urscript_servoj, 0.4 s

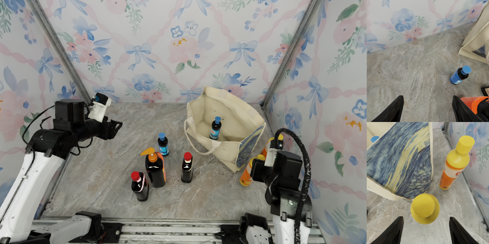R joints -13 35 54 -59 -1 0, 195 -346 242, 74 -15 -65, -21 -98 -1, 59. L joints -8 66 80 -50 10 8, 323 226 326, 75 -29 -59, -37 -93 -2, 65. Camera -112 -52 856, 64 1 -77, 1 -100 0
servoj([-0.2213, 0.6027, 0.9347, -1.0350, -0.0236, -0.0063]) # right
rq_move(93) # right
servoj([-0.1426, 1.1473, 1.3913, -0.8723, 0.1717, 0.1415]) # left
rq_move(75) # left

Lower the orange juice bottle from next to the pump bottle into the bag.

servoj([-0.2277, 0.6593, 0.8602, -0.8878, -0.0446, -0.0223]) # right
rq_move(76) # left
